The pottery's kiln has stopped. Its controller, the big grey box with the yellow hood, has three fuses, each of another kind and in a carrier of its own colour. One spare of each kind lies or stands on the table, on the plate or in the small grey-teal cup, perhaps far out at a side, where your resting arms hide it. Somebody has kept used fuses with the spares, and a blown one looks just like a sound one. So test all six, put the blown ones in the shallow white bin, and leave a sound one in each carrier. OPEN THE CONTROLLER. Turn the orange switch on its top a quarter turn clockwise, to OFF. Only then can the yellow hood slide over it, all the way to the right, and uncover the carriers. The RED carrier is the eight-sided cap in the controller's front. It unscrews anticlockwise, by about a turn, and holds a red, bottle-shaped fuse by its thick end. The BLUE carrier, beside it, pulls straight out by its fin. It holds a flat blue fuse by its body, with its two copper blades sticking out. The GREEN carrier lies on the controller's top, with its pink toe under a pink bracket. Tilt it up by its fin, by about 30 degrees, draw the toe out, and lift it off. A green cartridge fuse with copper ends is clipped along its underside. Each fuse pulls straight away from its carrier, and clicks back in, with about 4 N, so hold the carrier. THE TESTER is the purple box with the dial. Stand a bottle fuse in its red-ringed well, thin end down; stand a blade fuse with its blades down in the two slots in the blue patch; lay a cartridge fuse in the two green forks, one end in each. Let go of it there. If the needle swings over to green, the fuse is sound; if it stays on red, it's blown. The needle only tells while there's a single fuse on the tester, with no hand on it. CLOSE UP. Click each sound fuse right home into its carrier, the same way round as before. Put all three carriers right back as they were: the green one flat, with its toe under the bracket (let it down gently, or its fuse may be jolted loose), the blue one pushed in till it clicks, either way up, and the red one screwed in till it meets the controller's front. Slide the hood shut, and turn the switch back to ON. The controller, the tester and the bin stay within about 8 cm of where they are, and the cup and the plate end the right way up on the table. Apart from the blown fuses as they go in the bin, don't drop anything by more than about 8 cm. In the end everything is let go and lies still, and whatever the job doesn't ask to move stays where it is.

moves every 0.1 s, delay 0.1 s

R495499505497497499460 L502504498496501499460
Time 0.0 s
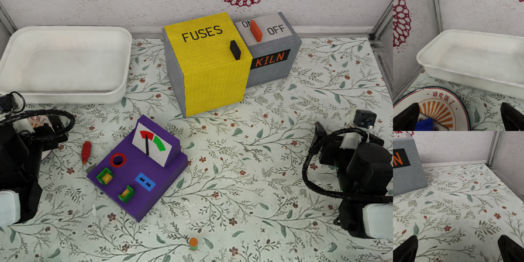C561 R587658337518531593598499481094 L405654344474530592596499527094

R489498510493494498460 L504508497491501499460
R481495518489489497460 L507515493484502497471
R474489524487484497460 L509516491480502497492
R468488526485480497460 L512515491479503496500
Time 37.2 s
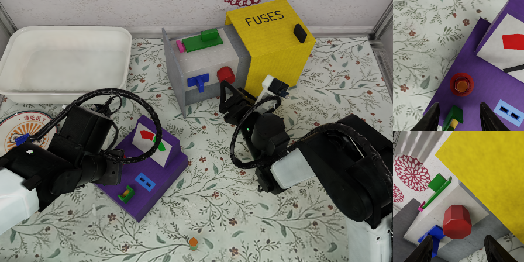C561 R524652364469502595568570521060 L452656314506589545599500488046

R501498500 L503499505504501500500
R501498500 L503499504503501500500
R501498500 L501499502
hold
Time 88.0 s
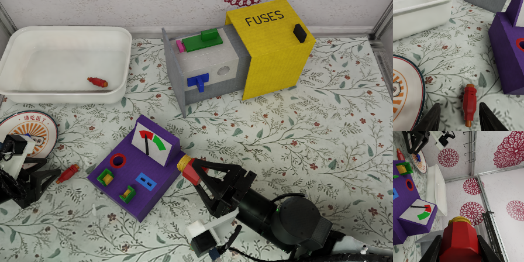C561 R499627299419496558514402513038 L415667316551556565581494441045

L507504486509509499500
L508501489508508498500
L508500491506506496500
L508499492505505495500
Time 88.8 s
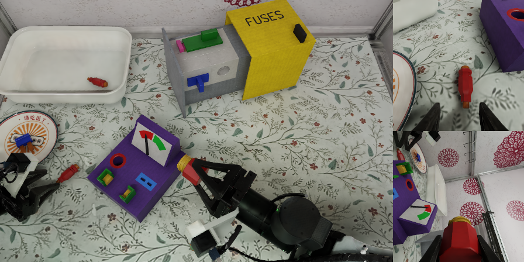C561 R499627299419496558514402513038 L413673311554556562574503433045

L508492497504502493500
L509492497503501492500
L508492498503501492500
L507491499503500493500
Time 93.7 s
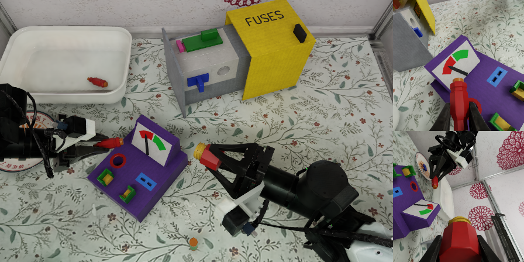C561 R506624305411501546514405528038 L452646322583551522513521403021

L530470495506516493490
L534469493507518492490
L535469491506519492490
L529471493505516492490
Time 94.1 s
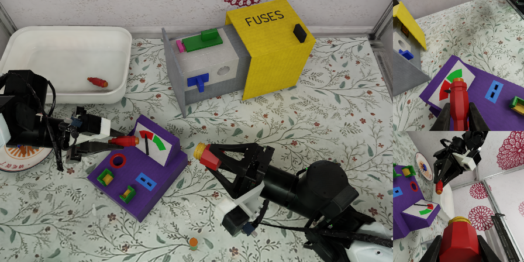C561 R506624305411501546514405528038 L462642322586550510496526404021

L534470491506518492490
L535470488506520492490
L528473490505516492490
L531472489505517492490
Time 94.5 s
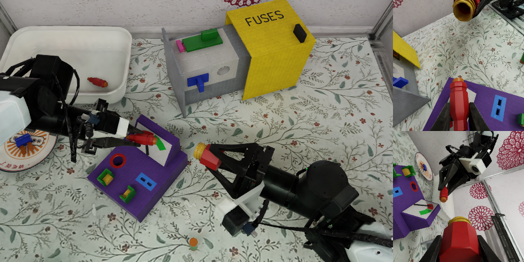C561 R506624305411501546514405528038 L472637321587549497478533408021

L529474488505516492490
L528474491504515492490
L526477489503513492490
L521479489502509492490
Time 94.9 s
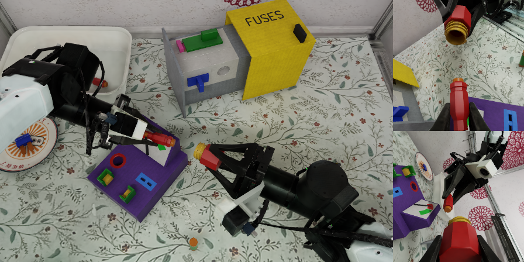C561 R506624305411501546514405528038 L481634320586549486464539415021

L519480490501507493490
L517480492501506493490
L515479496501505492490
L512481496500504493490
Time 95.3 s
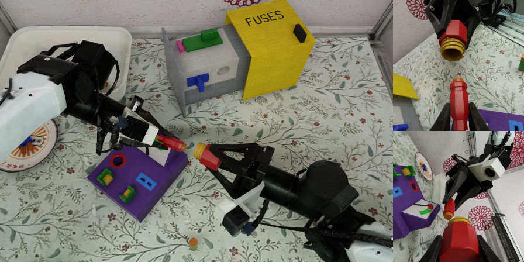C561 R506624305411501546514405528038 L487633318585549481458541419021

L511483494499503493490
L511483492499503493490
L511483492499503493490
L509483493499502493490
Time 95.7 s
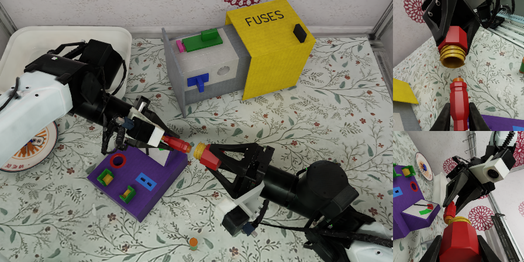C561 R506624305411501546514405528038 L489632317585549479456542421021

L506483495499501493490
L504483496499501493490
L503484496499501493490
L503484495498501494490
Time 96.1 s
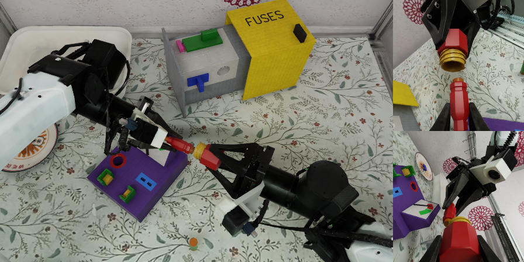C561 R506624305411501546514405528038 L490632316585549478455542421021

L503484495498501493490
L503484496499501494490
L502486496499501495490
L501489497500500497490
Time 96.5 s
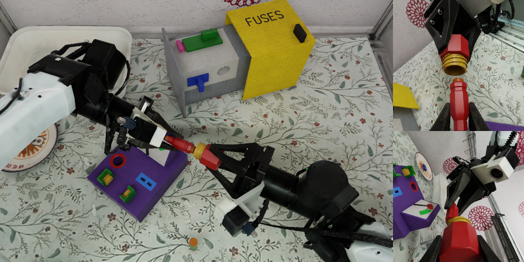C561 R506624305411500546514405528038 L491631316586546477456543421021

L500491498
L500494499
L499497500
hold
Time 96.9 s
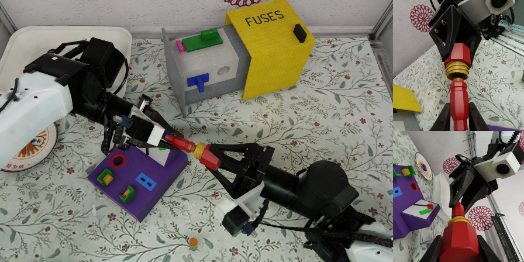C561 R506624305411500546514405528038 L491628315587543477457544421021

hold
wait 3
L501501502500502501490
L502501502501503501490
L502502503501504501490
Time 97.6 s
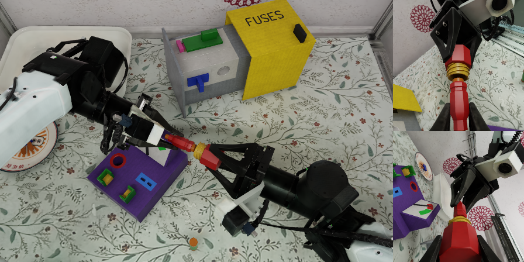C561 R506624305411500546514405528038 L491626315587543477457545421021

L502509503499505502490
L501513502498504503490
L501513500498503502490
L500512498498502502490
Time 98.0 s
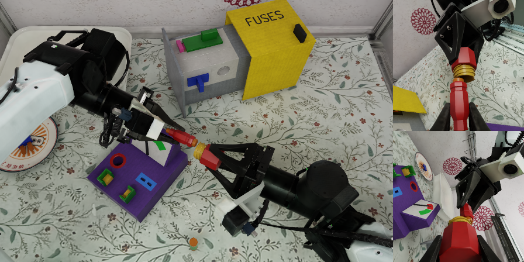C561 R506624305411500546514405528038 L492625316587544475455546423021

L500512499498502502490
L501511499498502502490
L501510500
L501507500
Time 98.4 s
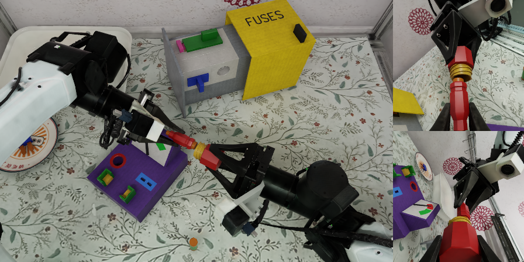C561 R506624305411500546514405528038 L492627316586544474454545423021

L500503501
hold
hold
hold
